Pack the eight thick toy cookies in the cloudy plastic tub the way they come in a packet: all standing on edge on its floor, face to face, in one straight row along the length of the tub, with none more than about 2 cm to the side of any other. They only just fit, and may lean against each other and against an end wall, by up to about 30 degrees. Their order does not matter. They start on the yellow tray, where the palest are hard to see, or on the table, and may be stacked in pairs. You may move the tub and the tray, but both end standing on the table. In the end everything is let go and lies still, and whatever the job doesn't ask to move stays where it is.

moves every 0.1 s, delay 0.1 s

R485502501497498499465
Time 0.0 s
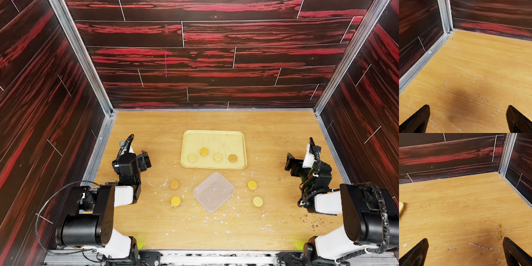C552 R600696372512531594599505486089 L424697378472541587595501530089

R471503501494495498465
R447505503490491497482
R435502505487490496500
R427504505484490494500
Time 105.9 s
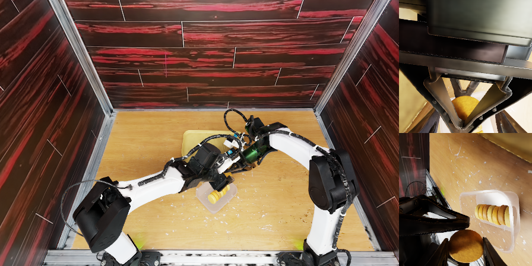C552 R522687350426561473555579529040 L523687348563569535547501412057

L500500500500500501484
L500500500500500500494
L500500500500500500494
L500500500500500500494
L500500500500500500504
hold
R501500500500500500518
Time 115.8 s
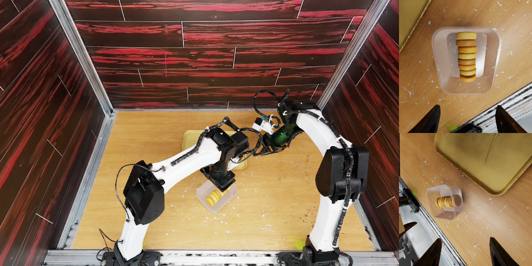C552 R553682366440579487569559541057 L511687337497600499564501423064

done
